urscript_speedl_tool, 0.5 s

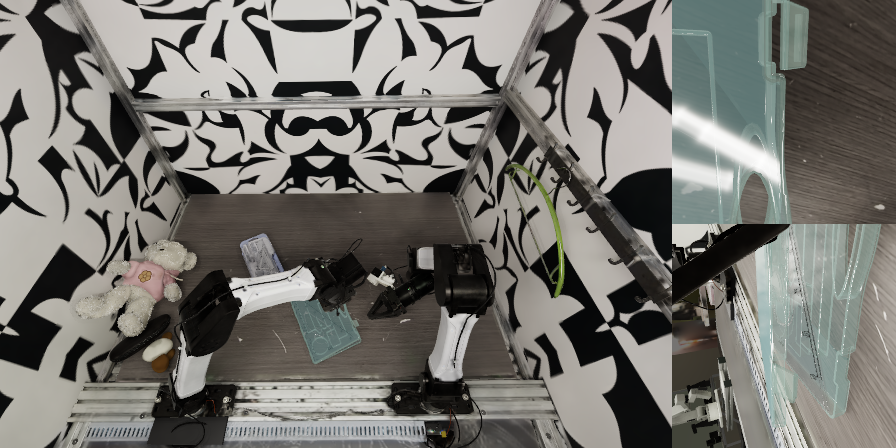R 104 816 318, -84 38 -38, 35 92 17, 10. L 14 829 377, 20 94 27, 86 -30 41, 7. Camera 889, 0 78 62, 100 0 0

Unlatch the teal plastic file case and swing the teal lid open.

speedl(in_tool([0.018, 0.011, 0.052, 0.01, 0.00, 0.03]), a=5) # right
rq_move(230) # right
speedl(in_tool([0.008, -0.032, -0.068, -0.49, -0.01, -0.08]), a=5) # left
rq_move(255) # left
